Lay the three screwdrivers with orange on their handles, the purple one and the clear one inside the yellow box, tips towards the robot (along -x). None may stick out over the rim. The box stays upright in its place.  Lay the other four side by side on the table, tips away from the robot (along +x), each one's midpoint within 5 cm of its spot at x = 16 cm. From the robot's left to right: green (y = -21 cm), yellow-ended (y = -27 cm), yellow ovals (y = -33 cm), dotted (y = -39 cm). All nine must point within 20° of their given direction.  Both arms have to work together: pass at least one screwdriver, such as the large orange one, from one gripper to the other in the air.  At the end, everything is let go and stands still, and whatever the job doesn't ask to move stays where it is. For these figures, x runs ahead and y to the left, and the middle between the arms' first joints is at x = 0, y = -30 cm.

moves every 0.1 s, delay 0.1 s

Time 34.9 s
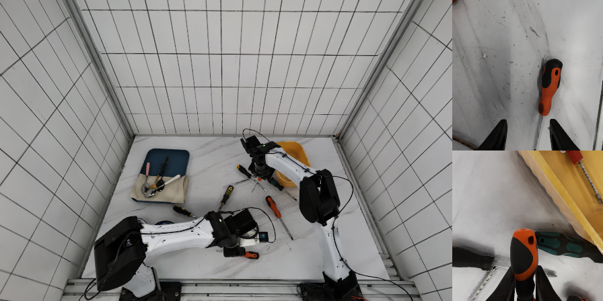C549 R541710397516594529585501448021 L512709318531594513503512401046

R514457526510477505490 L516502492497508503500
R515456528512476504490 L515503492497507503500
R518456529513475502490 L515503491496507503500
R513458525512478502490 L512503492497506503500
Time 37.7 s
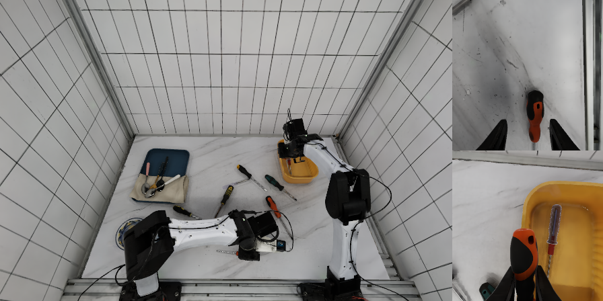C549 R565696418495585552600501509021 L524710314527596503487507401046

R499505498
R500505498
R500505498
R501505498
R501505498
R500505498
R500505498
R500504498
R516504501497503500490 L500504500499500501500
R530504504496505499490 L499508500499500502500
R528503505497505499490 L498508499
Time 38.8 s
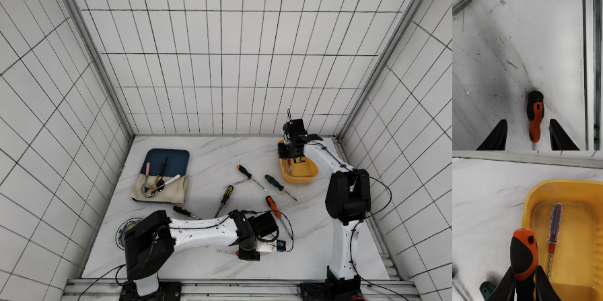C549 R566696417495586551600501508021 L524711314526596503487506401046

R535502509498506499490 L498507499499500502500
R536504509497505499490 L498507499
R540505511496506499490 L497509499499500502500
R527505508497503500490 L497508499
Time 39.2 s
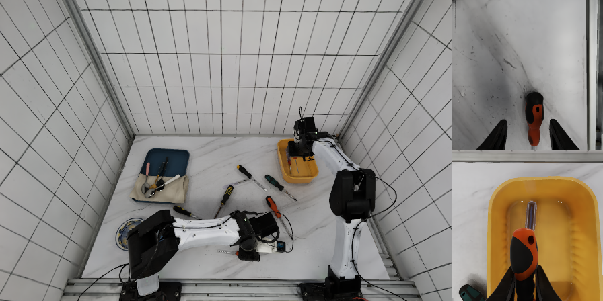C549 R578696419499587549600501500021 L523713314524597502487505401046

R528514506494504500490 L497509499499500503500
R528522504491505500490 L496509498499500503500
R529527507489505500490 L496510498498500503500
R519538501489503500490 L496510499498500503500
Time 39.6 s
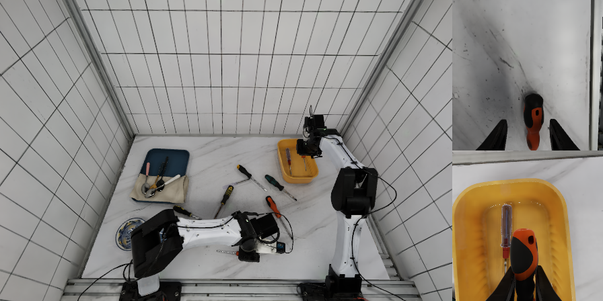C549 R588698422502589545600501493021 L523715313522598501487504401046

R511545496489501500490 L496511498498500504500
R503535493491500500490 L496509499499500503500
R500525496494499500490 L496508499499500503500
R498515497496499500490 L496508499499500503500
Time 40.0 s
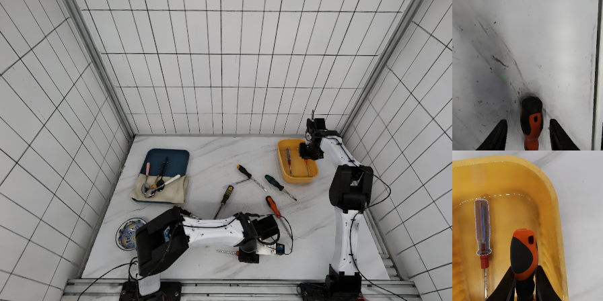C549 R594708421504593538599500490021 L522718313519598500487502401046

R498510498 L496510499499500503500
R498510498 L495511499498500504500
R498510498 L496509499499500503500
R498510498 L497508499499500503500
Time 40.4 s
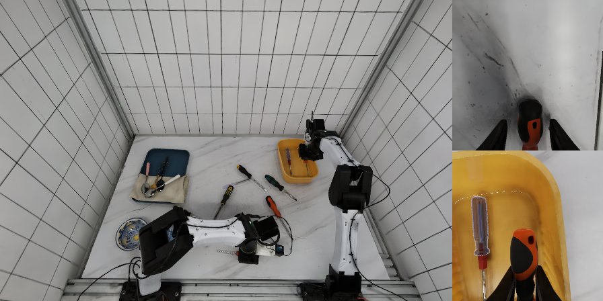C549 R594709421504593537599500490021 L521721313516599499487501401046

R498519497496499500490 L497505499
R498527496494499500490 L498503499
R498530495493499500490 L498501499
R498529495494500500490 L498501500
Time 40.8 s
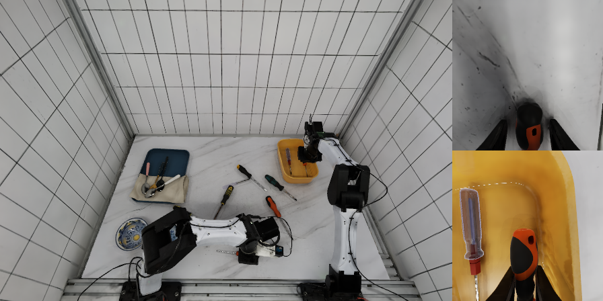C549 R593715420503595532600500491021 L521722313515599498486500401046

R498515497497500500490 L497501500
R499505500 L497501500
R499505500 L497501500499500501495
R498505500 L497501500500500501495
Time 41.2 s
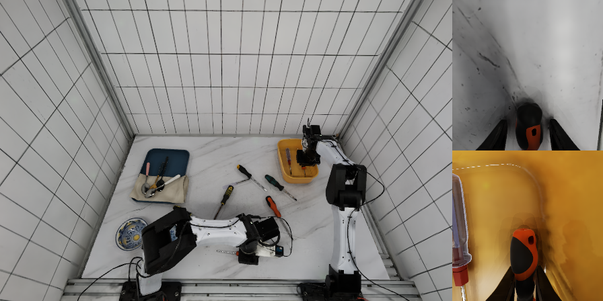C549 R593719419503596529600499491021 L521722312515599498486500401045

R499505500 L498501500
R499505500
R499504500
R499504500
R499504500499500500514 L499501500500500500460
